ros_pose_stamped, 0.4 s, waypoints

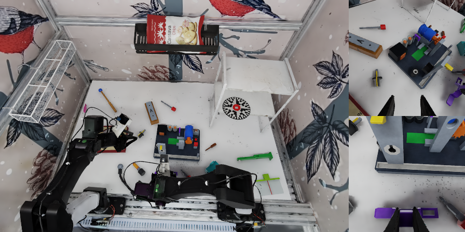R 144 30 72, 71 -1 -71, 1 -100 1, 17. L 263 181 171, 44 -68 -58, -74 -65 20, 31. Camera -108 -19 932, 54 2 -84, 4 -100 0
right_pose: {position: {x: 0.1438, y: 0.0305, z: 0.0721}, orientation: {x: 0.924, y: 0.005, z: 0.382, w: 0.006}}
right_gripper: {position: 0.0175}
left_pose: {position: {x: 0.2634, y: 0.1813, z: 0.1714}, orientation: {x: 0.828, y: -0.325, z: 0.372, w: 0.267}}
left_gripper: {position: 0.0314}

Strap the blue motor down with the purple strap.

right_pose: {position: {x: 0.2434, y: -0.0177, z: 0.1656}, orientation: {x: 0.910, y: 0.059, z: 0.370, w: 0.177}}
right_gripper: {position: 0.0000}
left_gripper: {position: 0.0313}
